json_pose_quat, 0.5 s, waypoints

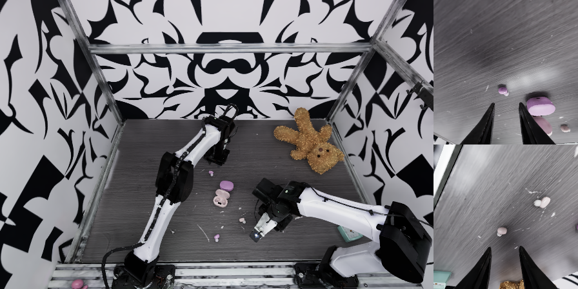R 172 -132 72, 11 2 -99, 72 69 9, 43. L 419 67 69, 2 5 -100, -40 -91 -5, 40. Camera -115 73 879, 62 -1 -78, -1 -100 1
{"right": {"position": [0.172, -0.132, 0.072], "rotation": [0.049, 0.395, 0.917, 0.030], "gripper": 0.043}, "left": {"position": [0.419, 0.067, 0.069], "rotation": [0.026, -0.978, 0.205, -0.007], "gripper": 0.040}}

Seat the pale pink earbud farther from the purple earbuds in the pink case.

{"right": {"position": [0.170, -0.139, 0.062], "rotation": [0.057, 0.393, 0.918, 0.015], "gripper": 0.042}, "left": {"position": [0.403, 0.079, 0.060], "rotation": [0.051, -0.975, 0.212, 0.043]}}
